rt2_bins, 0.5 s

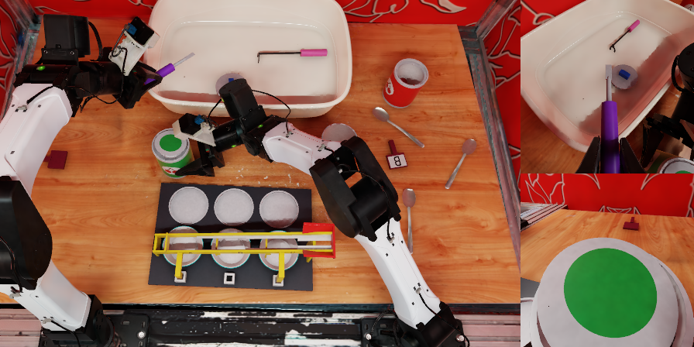R 359 173 40, -25 92 -30, 97 26 -2, 76. L 468 211 169, 52 -56 -65, -73 -69 1, 15. Camera -12 18 860, 38 -3 -93, 1 -100 3

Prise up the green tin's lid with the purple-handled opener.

0 128 128 128 128 128 128 153 157 112 106 128 127 128 255
